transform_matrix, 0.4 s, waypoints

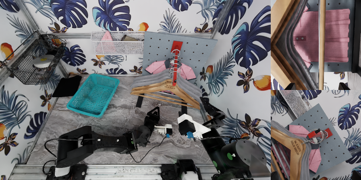R 165 -263 423, 97 25 2, 12 -55 83, 93. L 270 -178 205, 88 -48 2, 2 1 -100, 53. Camera -55 -61 798, 63 0 -78, 0 -100 0
right matrix: -0.216 0.120 0.969 0.165 0.800 -0.546 0.247 -0.263 0.559 0.829 0.022 0.423; gripper: 0.093
left matrix: -0.480 0.024 0.877 0.270 -0.877 0.011 -0.480 -0.178 -0.021 -1.000 0.015 0.205; gripper: 0.053

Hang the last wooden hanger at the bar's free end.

done
